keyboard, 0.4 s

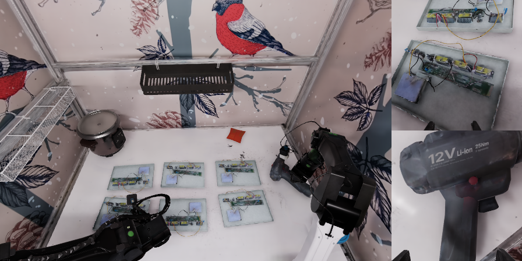R 430 725 444, -9 99 9, 71 0 71, 71. L -239 708 254, -38 65 65, 92 26 28, 27. Camera 807, -1 71 70, 100 1 0

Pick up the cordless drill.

R> f26 w1 L> x1
